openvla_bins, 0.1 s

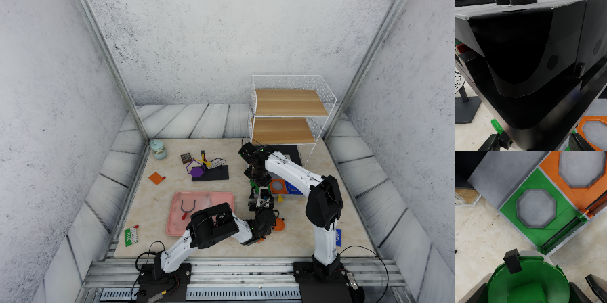R 136 142 893, 6 50 86, 67 62 -41, 64. L 146 179 877, 1 -74 67, 100 2 1, 58. Camera 890, 0 -66 -75

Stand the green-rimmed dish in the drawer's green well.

129 128 128 128 129 127 146 127 128 128 128 127 127 155
